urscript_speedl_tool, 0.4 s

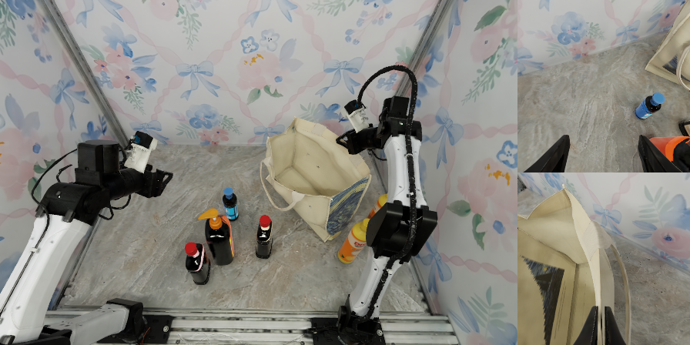R 270 568 608, -49 63 61, 81 7 58, 5. L -272 530 438, 30 59 75, 92 2 -38, 65. Camera 856, 0 77 64, 100 0 0

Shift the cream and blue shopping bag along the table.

speedl(in_tool([0.002, -0.002, 0.003, 0.10, 0.00, -0.06]), a=5) # right
rq_move(255) # right
speedl(in_tool([0.000, 0.000, 0.000, 0.00, 0.00, 0.00]), a=5) # left
rq_move(76) # left
